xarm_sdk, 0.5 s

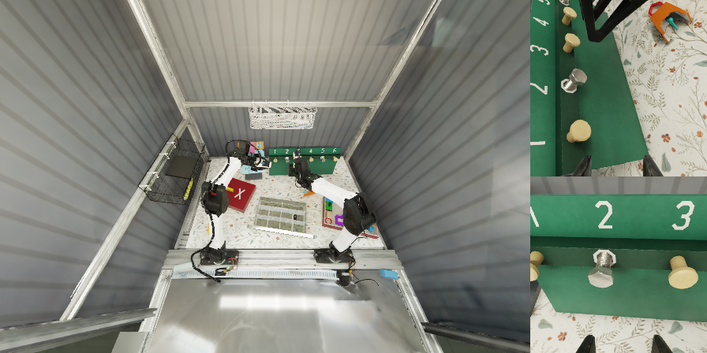R 470 -124 205, 88 8 -46, 8 -100 -2, 36. L 468 41 217, 21 -81 -55, -75 22 -62, 34. Camera -147 49 897, 61 1 -79, -1 -100 -2
right.set_servo_cartesian([469.7, -123.8, 204.9, -177.5, -62.4, 2.6])
right.set_gripper_position(324)
left.set_servo_cartesian([468.0, 41.4, 217.1, -131.4, -34.3, -138.9])
left.set_gripper_position(310)

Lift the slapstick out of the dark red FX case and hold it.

right.set_servo_cartesian([415.7, -184.3, 172.4, -176.1, -44.1, -2.8])
right.set_gripper_position(267)
left.set_gripper_position(312)
